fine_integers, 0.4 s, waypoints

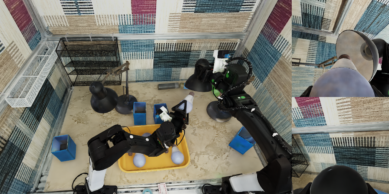R 441 -186 405, 94 35 -7, 33 -93 -18, 59. L 314 -112 262, 85 -50 18, -2 31 95, 64. Camera -163 71 886, 65 0 -76, 1 -100 0
44147,-18562,40543,-20547,-1753,-18598,5866,31442,-11227,26194,11269,8585,6513,6440

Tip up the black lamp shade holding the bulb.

44408,-18802,40284,-20313,1604,-15733,3966,31441,-11223,26207,11248,8582,6509,5833
